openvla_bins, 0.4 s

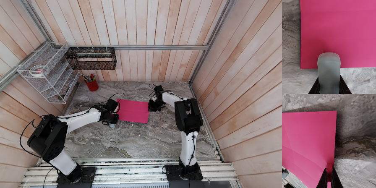R 68 128 883, -45 51 73, 87 41 25, 8. L -200 193 820, 6 37 93, 98 15 -12, 28. Camera 800, 0 -64 -77

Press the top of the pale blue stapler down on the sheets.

128 128 128 128 128 128 0 129 131 135 98 124 132 0
